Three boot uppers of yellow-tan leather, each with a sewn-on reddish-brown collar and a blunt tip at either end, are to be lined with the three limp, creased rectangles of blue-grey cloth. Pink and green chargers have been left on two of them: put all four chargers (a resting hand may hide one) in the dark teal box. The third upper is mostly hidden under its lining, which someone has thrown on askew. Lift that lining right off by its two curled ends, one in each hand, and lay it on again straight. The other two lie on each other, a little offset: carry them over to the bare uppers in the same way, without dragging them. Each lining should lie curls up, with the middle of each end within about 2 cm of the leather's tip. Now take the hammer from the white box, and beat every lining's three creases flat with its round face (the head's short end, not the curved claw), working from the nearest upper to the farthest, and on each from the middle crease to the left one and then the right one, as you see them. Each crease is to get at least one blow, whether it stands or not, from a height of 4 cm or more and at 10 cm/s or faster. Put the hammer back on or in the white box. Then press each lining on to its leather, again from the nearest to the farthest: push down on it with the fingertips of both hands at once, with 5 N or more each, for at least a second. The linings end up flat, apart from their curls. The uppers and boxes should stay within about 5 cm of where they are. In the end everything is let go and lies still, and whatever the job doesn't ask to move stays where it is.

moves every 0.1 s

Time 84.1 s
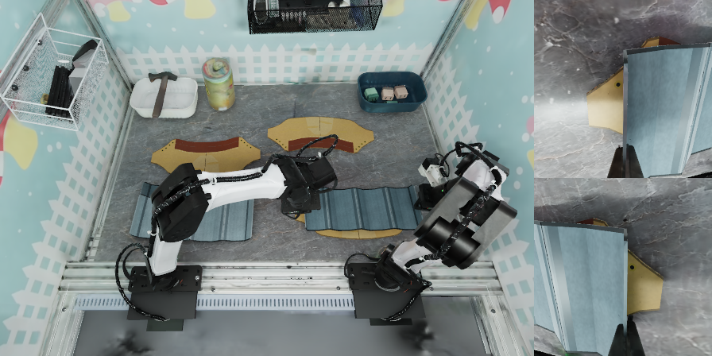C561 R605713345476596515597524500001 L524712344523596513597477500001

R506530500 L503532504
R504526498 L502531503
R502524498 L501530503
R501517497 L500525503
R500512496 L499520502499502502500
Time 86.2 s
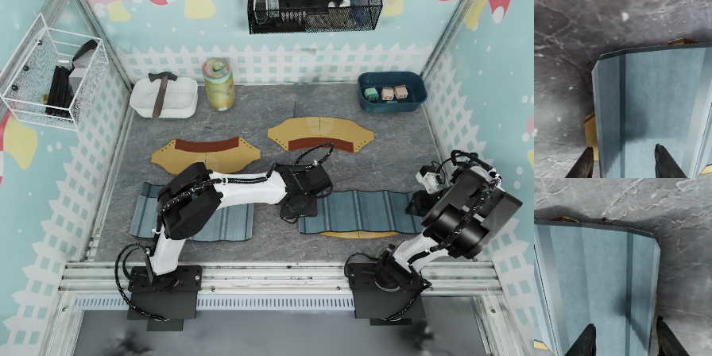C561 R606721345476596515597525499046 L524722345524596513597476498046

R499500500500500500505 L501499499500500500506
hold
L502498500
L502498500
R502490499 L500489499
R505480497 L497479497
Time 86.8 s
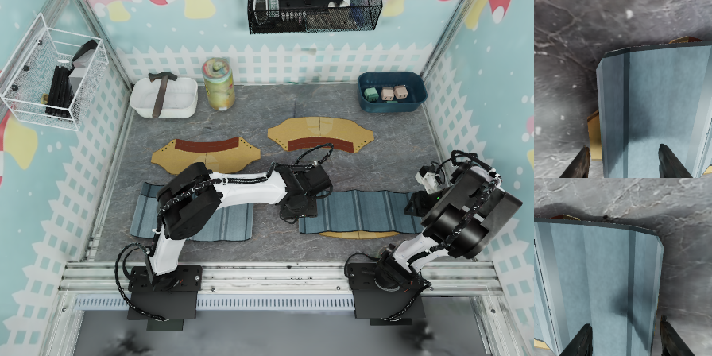C561 R606721344475596514597526499049 L523722345523597512597477498049

R505461496 L495460496
R506445498 L496441496501500497500
R497440497 L494429497502500496500
R486444492 L489430496502500496500
R468460488 L471450494
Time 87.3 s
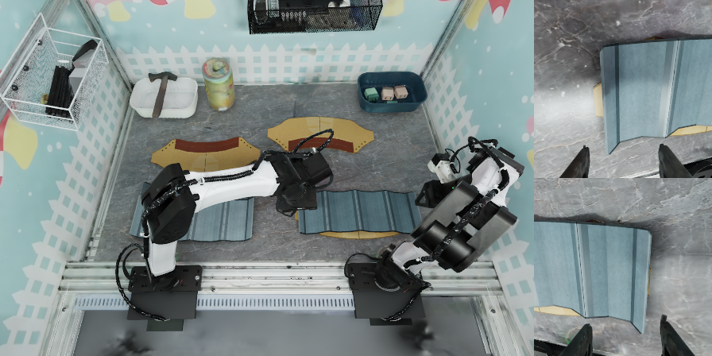C561 R608705344478596518597523499049 L521706344525596513597475498049

R457472488498501503500 L458467493500500502500
R443485490498502502500 L439485493500500504500
R435495489498504503500 L428495494500501505500
R436501490498506503500 L420500494500501505500
R443502493499508503500 L421499495501502503500
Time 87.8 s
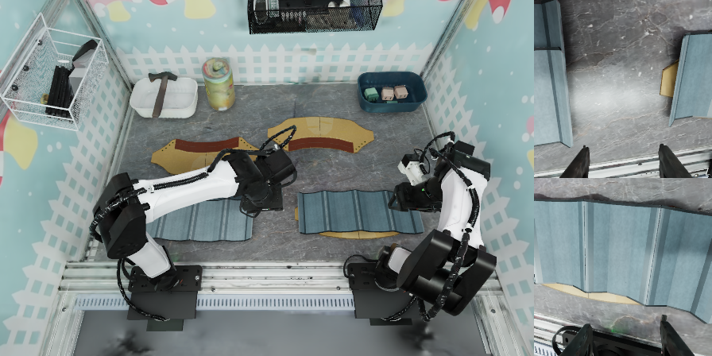C561 R586699340476596515597523506049 L497701341519598512598481500049

R449501497500510502500 L422499495502503502500
R452502499500511502500 L422501493501504502500
R455501501501512501517 L422502492501505503517
R457501502501513501517 L423504491500506503517
R458501505502513501510 L427504490500507503510
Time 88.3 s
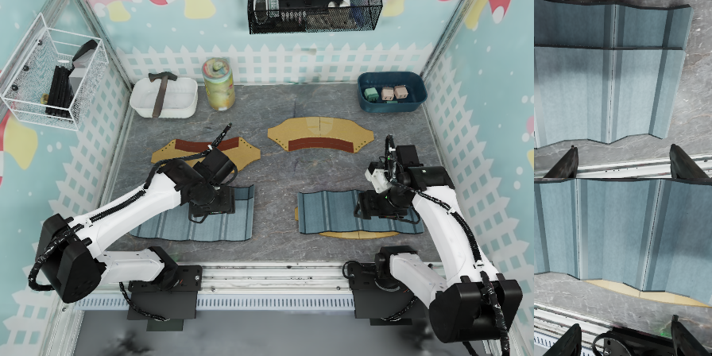C561 R564700335475596512597525507065 L464702340514598515599485503066

R458501506503514501500 L430504489499508503500
R456501507504514501500 L437505488499509503500
R453500508505514501500 L443505487498510503500
R454499510505514502500 L449505487498511503500
R454499512505514502500 L453505489498512502500
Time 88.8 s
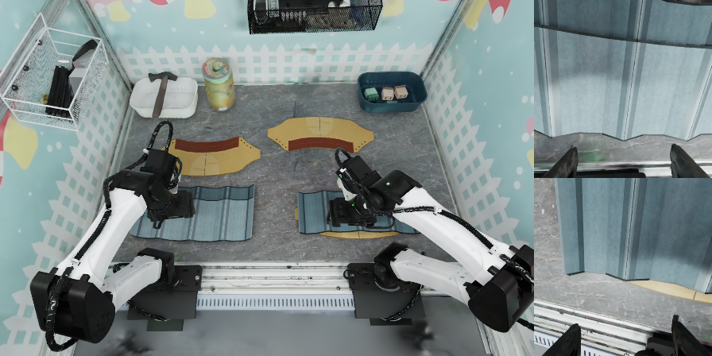C561 R545702331476597511597523507066 L435703338508599515599491506066

R446497512506514503500 L455505490499512501500
R435494512507513504500 L458504491500513501500
R421492512508512506500 L459503492501513501500
R413492512508512507500 L459504494501513501500
R409492511508512508500 L460504496501512500500
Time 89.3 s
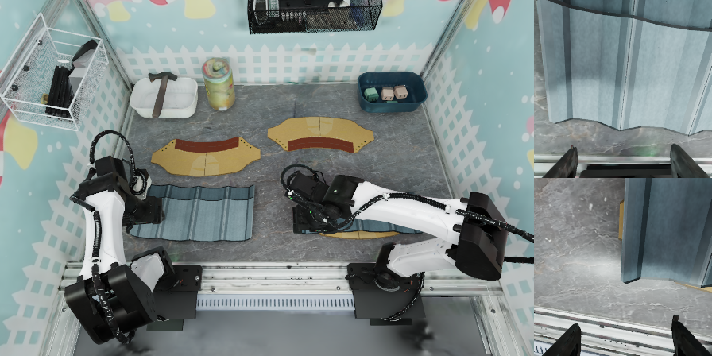C561 R520706328482598511598518503066 L412705334504599512600495505066

R409492509508512508500 L462504498501512500500
R416491508508511508500 L466501503504512500500
R423492507507510508500 L468497507506511502500
R437492507506509507500 L474493510508509503500
R447493506505507506500 L480493511507508502500
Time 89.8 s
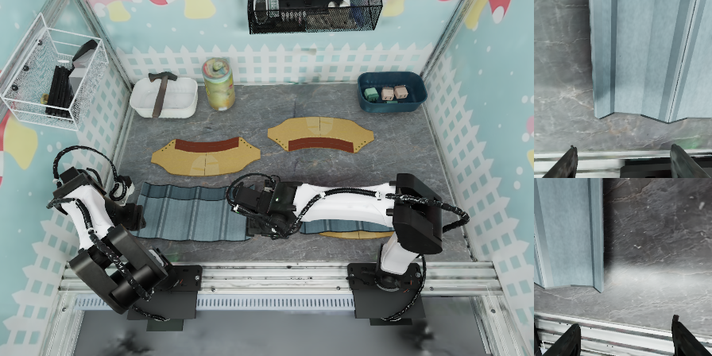C561 R493707327480597516598521498066 L400708331505600508600495500066

R459493505505506505500 L488494510506506501500
R468494505504505504500 L494494510506505500500
R479494505504504504500 L498494510506503500500
R486494505504504503500 L499494510506502500500
R490495505504503503500 L499494509506501500500
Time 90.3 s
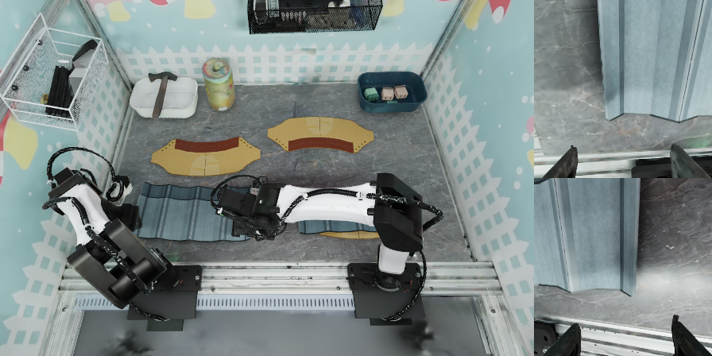C561 R484707327479596517597523496066 L397708331505600509600496495066

R490494505504503503500 L499494509505501500500
R490495505503502503500 L499494508505500500500
R490494505503502503500 L499495506504500500500
R491495504503502502500 L500498503
R494497503502501502500
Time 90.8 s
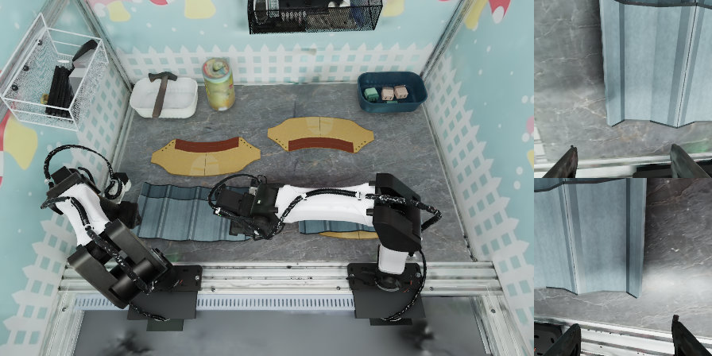C561 R482705328478595520597524494066 L397706334505599513600496494067

R496499502
R499500502
hold
hold
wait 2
R502510501 L501510499
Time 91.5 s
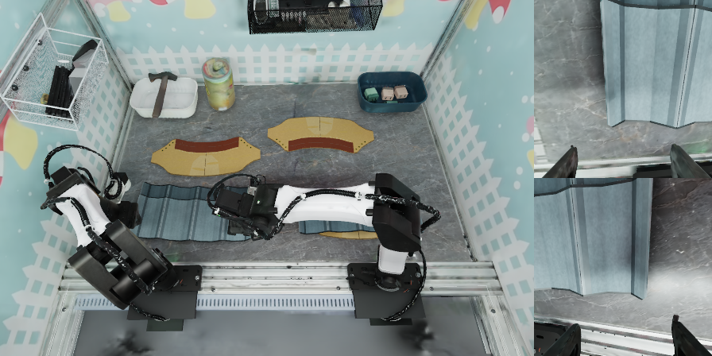C561 R481705328476595521597525494066 L397706334505599514600496494067

R504520501 L501519498499499500500
R504532501 L503531498
R504538502500498498500 L504538497
R497535505 L503537500
R492531507 L501534503
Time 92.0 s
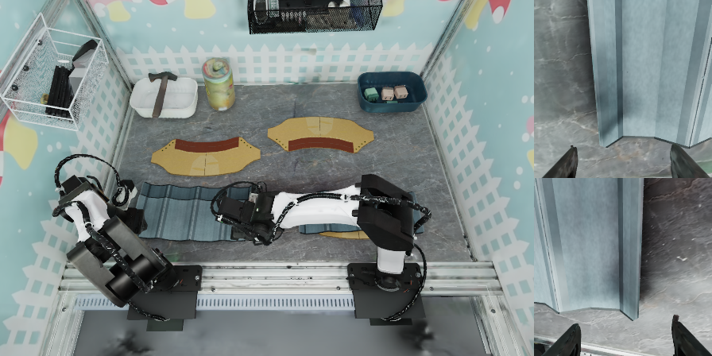C561 R482716328478595521597524495066 L397716333505599513600495494067

R491524507 L500528505
R492521506 L500524505
R497514504 L501517503
R500509502 L501511500
R503505501 L503508498
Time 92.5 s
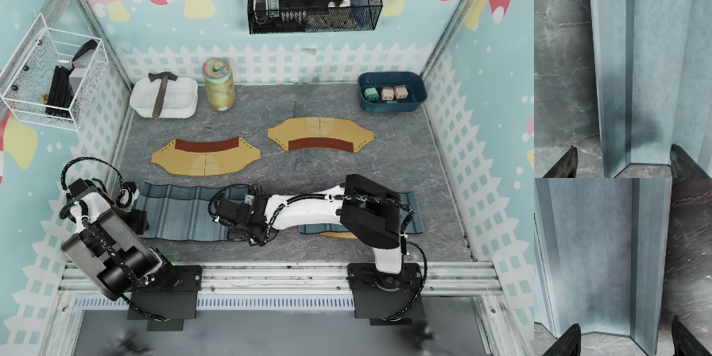C561 R478721330476595521597525495066 L396722335504599515600497495067

R504504500 L505507497
R505505500 L506508496497499499500
R506505499 L506508495497499498500
R505504499 L505506495497499498500
R503502499 L502504496
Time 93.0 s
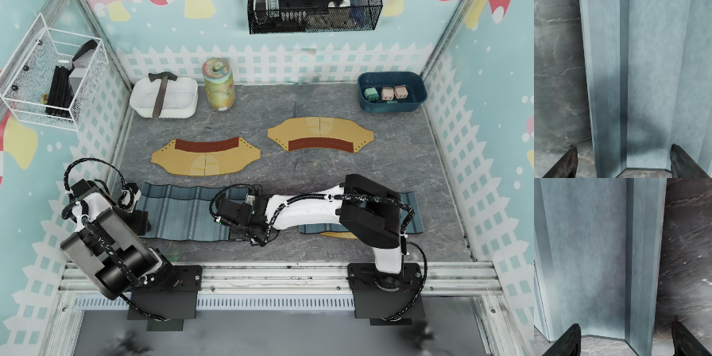C561 R479722330477595521597525496066 L397723334505599514600496496067

L501502498
L501501498
hold
hold
hold
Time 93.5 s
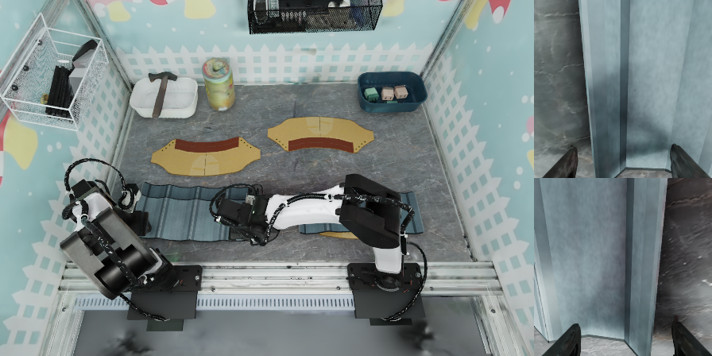C561 R479722330477595521597525496066 L397724334505599513600496496067

hold
hold
R500500500500501500460 L500500500500500500460
R501500500500501500460 L500500500500500500460
R501500500500501500460 L500500500500500500460
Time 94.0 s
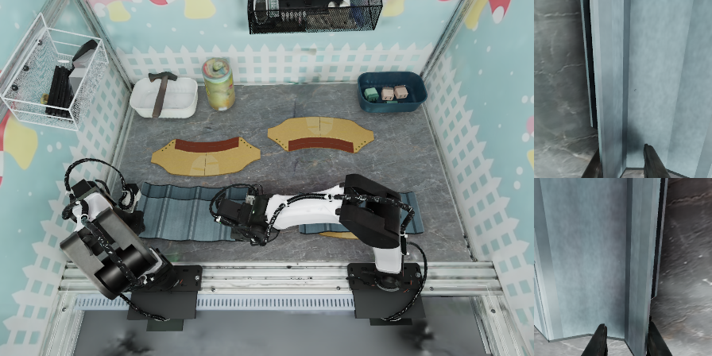C561 R479722330477595521597525496023 L397724334505599513600496496023

R500500500500501500472 L500500500500500500472
R500500500500501501482 L500500500500500500481
hold
hold
hold
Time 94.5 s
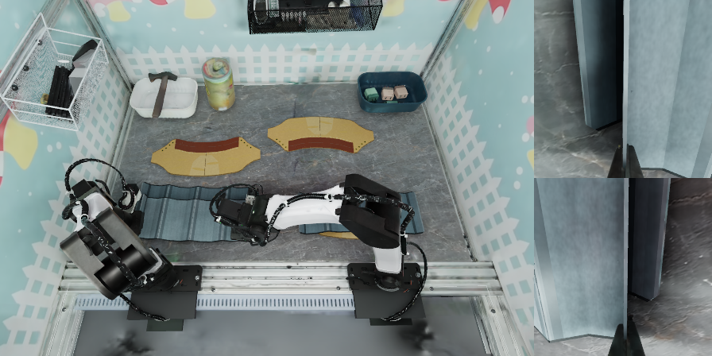C561 R479723330476595521597525496001 L398724334505599513600496496001

R499490500 L502490500
R497480500 L504480500
R496463500 L505464500
R492447501 L505451500
R493440501 L503448501
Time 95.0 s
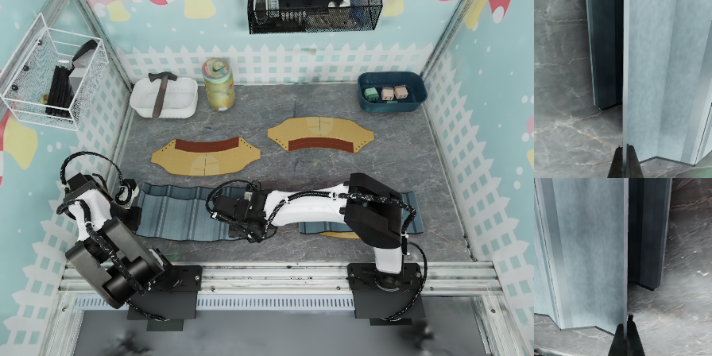C561 R478715330477595520597524496001 L398714334504599513600496496001

R497441499 L503451499
R503454498 L504462497
R505465497 L504470498
R505477498 L503481498
R502483499 L503488499
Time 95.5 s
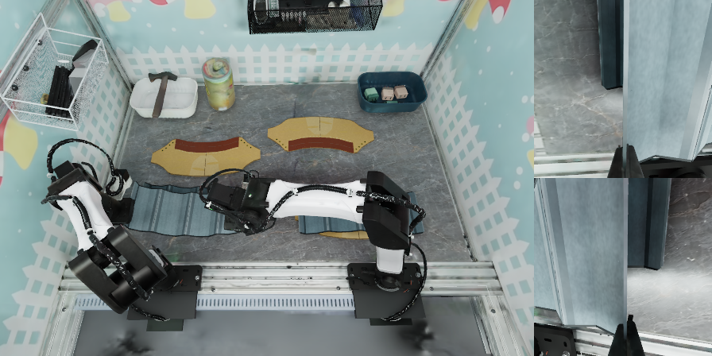C561 R478704330478595520597523496001 L399703334505599512600496496001

R500485500 L502492499
R497485500 L501492500
R496484501501500503499 L500492501
R496484501502500503499 L499492502
R496486502502500503499 L499493502
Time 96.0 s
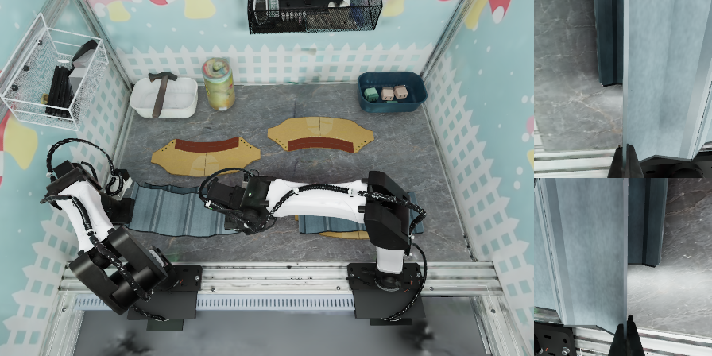C561 R478702330478596520597523496001 L399702334505599512600495496001

R498490501 L499495502
R499495502 L500498502
hold
hold
hold
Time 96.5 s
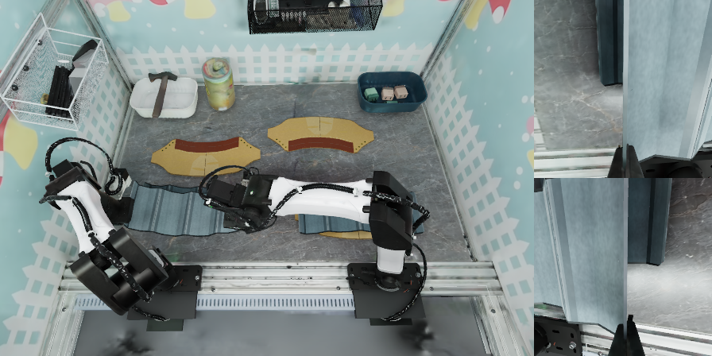C561 R478700330476595520597525496001 L399701334505599512600496496001

hold
hold
hold
hold
hold
hold
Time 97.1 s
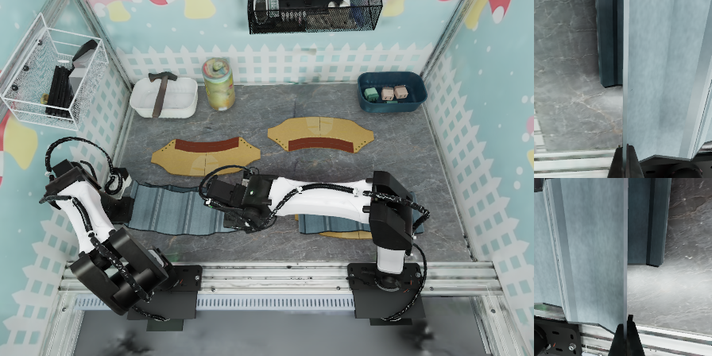C561 R478700331476595521597525496001 L399701334505599513600496496001

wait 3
R501498507 L500497505
R501495515 L500495510
R502491525 L501491522
R505491534499498499499 L502489530499498500500
R508493549498497498500 L504488543499497499500
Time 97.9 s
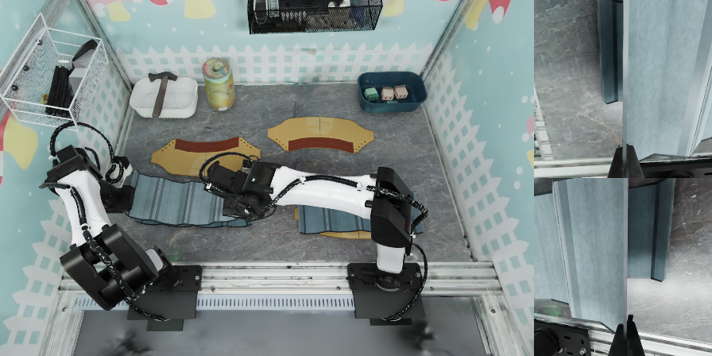C561 R477695337474594523596527496001 L400698341504599515600496495001

R510495560498496497500 L505489552498496500500
R510499568497495497500 L504494559498495500500
R511503572497495498500 L504499562497495500500
R510506572497495498500 L503503562497495501500
R510506578 L499503578501498504500
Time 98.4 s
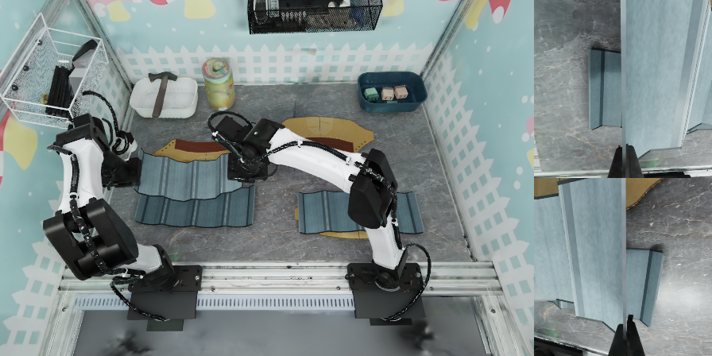C561 R479693360475595518597524503001 L404693357509599513600491504001

R500500500500500500500 L500500500500500500500
R500500500500500500499 L500500500500500500500
R501499488 L501510472498498498500
R494493498499498503500 L501496482498498500500
R497497503 L500503492497500500500
